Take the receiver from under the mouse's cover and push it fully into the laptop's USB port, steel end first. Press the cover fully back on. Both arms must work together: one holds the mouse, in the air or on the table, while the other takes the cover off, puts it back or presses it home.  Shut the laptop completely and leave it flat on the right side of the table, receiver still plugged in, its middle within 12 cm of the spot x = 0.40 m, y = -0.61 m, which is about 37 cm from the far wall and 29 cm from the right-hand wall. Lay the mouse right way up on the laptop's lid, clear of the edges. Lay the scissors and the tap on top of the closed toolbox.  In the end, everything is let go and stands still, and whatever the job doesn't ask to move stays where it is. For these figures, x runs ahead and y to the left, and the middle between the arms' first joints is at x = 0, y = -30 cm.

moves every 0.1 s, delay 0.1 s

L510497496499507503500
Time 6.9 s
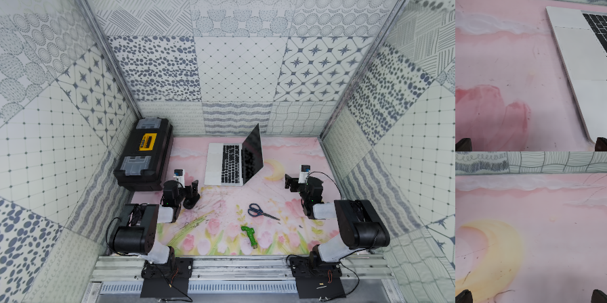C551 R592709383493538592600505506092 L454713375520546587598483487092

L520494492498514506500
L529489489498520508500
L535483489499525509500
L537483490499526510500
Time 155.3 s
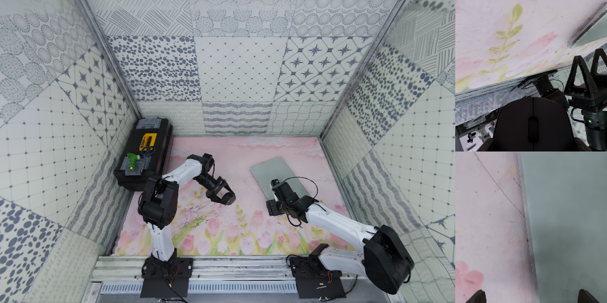C551 R560713343486589544596501528061 L507697342575554462564455562056

R485465487516492498460
R480468488520490498460
R479473488522491498477
R479476489524491498500
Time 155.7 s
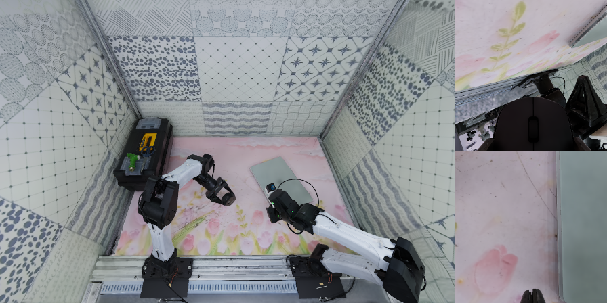C551 R553705336479583553591496542002 L507697342575554461564456562056

R477474492525491500500
R475470495527492502500
R473467496528491503500
R469466499528491504500
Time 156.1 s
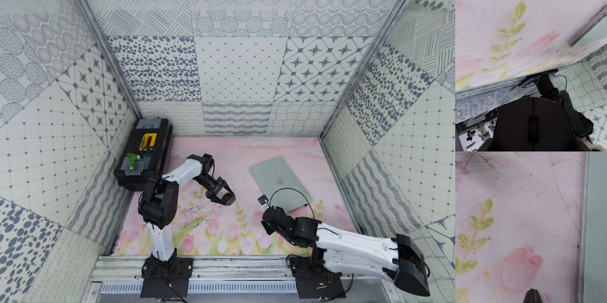C551 R544702329471572563582485555000 L507697342575554461564456562056

R465464502528491504500
R461464508527491504500
R461467511525492504500
R465469513522493504500
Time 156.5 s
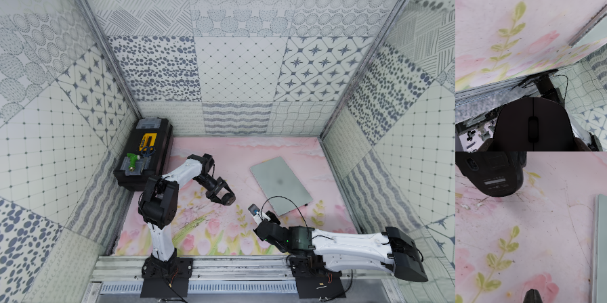C551 R533698326461558572573473562000 L507697342575554461564455562056

R469470512519495505500
R473470511516496505500
R477473509514496505500
R481473508512497505500
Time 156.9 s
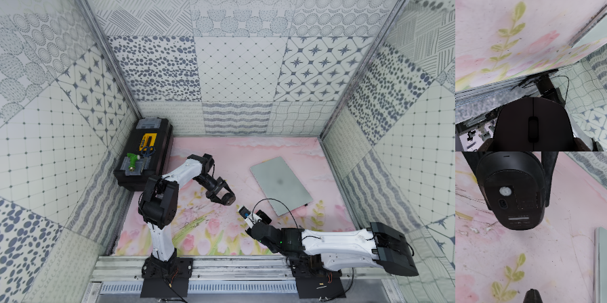C551 R524695328455548575568464564000 L507697342575554461564455562056

R483474507511498505500
R485476507510499505500
R486477506509499505500
R487477506508499505500
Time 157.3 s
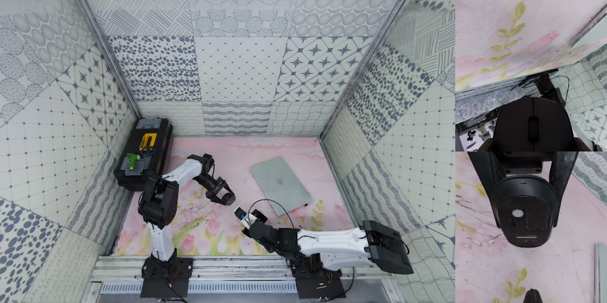C551 R520694329451543576566460564000 L507697342575554461564455562056

R487477506508499505500
R489478505507500505500
R491478505506500505500
R493478505505501505500
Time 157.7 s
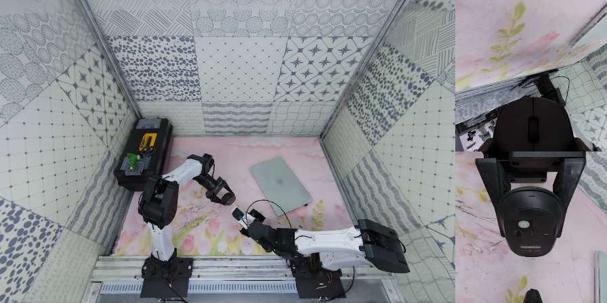C551 R518693329450541576564458564000 L507697342575554461564455562056

R494479504505501505500
R495479504504501505500
R495480504504501505500
R496481504503501505500
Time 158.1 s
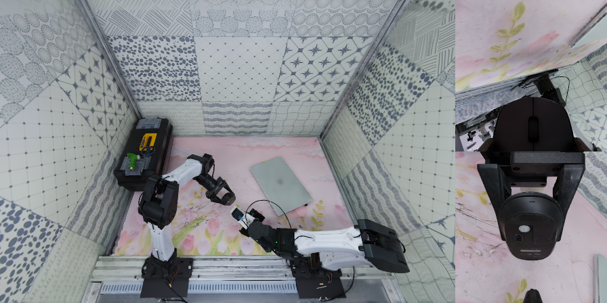C551 R517692329449539577564457564000 L507697342575554461564455562056

R497484503503501504500
R498488502502501503500
R500493501
R500496500
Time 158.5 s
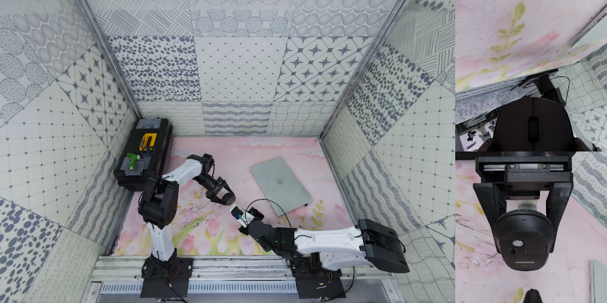C551 R516689330449536578566458562000 L507697342575554461564455562056

hold
hold
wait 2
R493501507
R487501515500499501500
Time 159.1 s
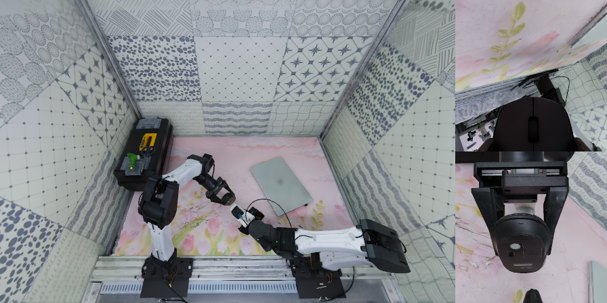C551 R516688330449535578566458562000 L507697342575554461564455562056

R481503521500498501500
R479507524500497500500
R481507517500496500500 L500500499
R483504512499495500500 L501500498
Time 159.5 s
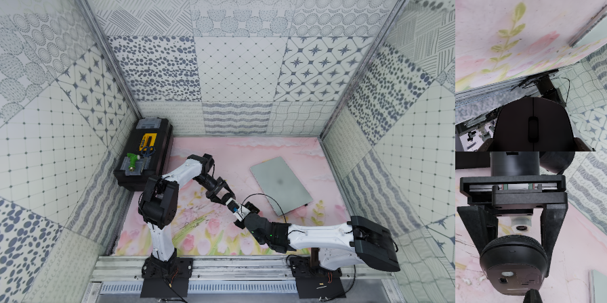C551 R511687337449534579567458561000 L507697342575554461564455562056

R486504508499496500500 L502500497
R487504508499497500500 L503499497
R488507508499497499500 L504498496
R486504510 L506495494
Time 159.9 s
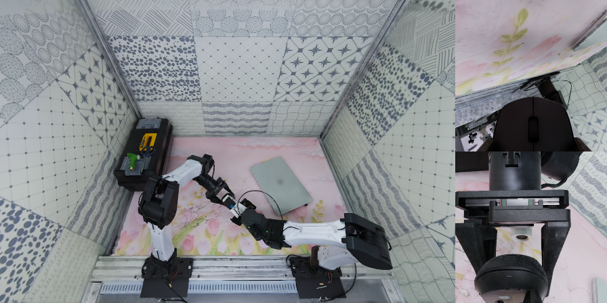C551 R509688339448534579566458562000 L507699342574556462565455561056

R487502509499497501500 L506493492
R488499506499497502500 L507491490497500498490
R489498504499497503500 L507489487496501497490
R489497503499496504500 L507488487496501497490
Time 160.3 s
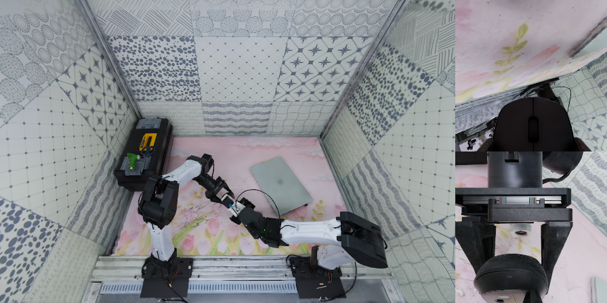C551 R508689340450535579566456561000 L506701344574558465565455562056

R489496504500497504500 L508488487496502497490
R489496504500497504500 L507488487496502497490
R489496503500497504500 L507488488497502497490
R489495503500497504500 L507487488497502496490
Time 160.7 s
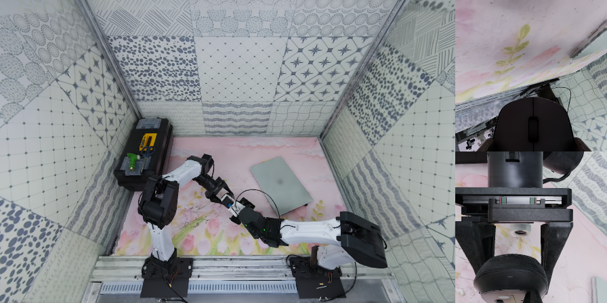C551 R508690341450536579565456561000 L506701344574558465565456562056

R489495503500497504500 L507487488497502496490
R489495503500497504500 L507487488497502496490
R489495503500497504500 L507487488497502496490
R489495503500497504500 L507487488497502496490
R489496503500497504500 L507487488497502496490
R489496503500497504500 L507487488497502496490
R489496503500497504500 L507487488497502496490
R489496503500497504500 L507487488497502496490
R496495496500497504500 L506487489497502496490
R502495489500497504500 L505487491497502496490
R502495490500497504500 L505487491497502496490
R508496487500498504500 L504488492497502496490
R511498485499498503500 L502490497499501497490
R514501484499499503500 L500491500
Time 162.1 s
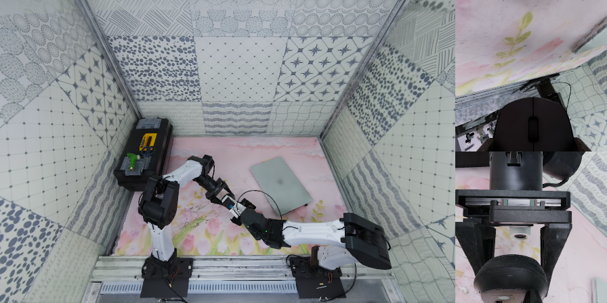C551 R509688338448534578565457562000 L507700341574555461565457563056

R512505488 L499493504
R513512489 L497494508503499498490
R515516491498501497500 L498494509503499498490
R517516490498501496500 L498494510504499498490
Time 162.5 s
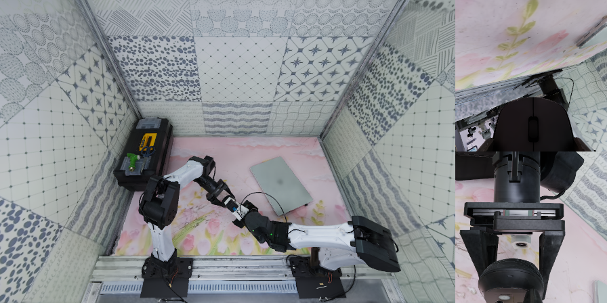C551 R510685335444531577566460564000 L507699340573554459566458563056

R517515491498502496500 L498494510504499498490
R517515491498502496500 L498494510504499498490
R518518490498502495500 L498495509503499498490
R517520492498502495500 L499496507502499499490
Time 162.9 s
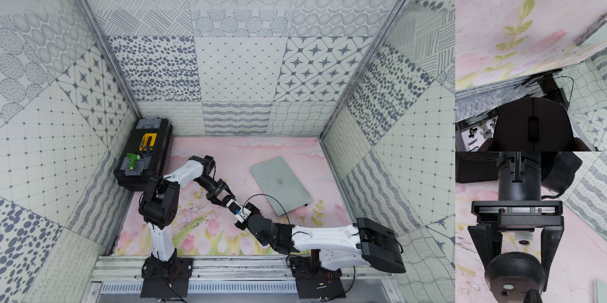C551 R511683333443530577566460564000 L508698340574554459566457562056

R515520495498503494500 L498498505
R513519497498503494500 L498499503
R512519498498502494500
R511519498498502495500
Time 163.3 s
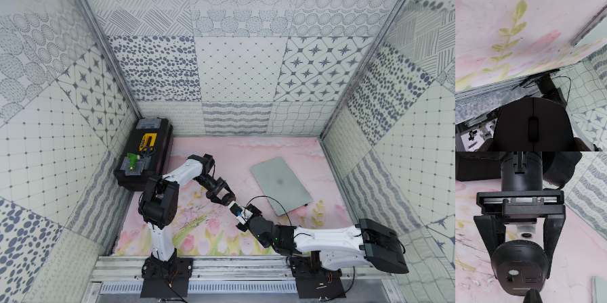C551 R512684332444530577566460564000 L507697341574554461565456562056

R511518498498502495500
R510515498498502496500
R506509498498501497500
R503504499
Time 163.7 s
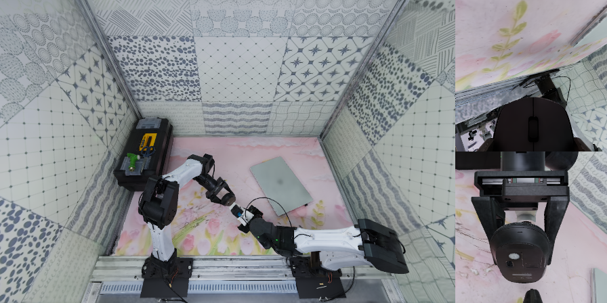C551 R515688332446533577565459563000 L507697342574554461565456562056

hold
hold
hold
hold
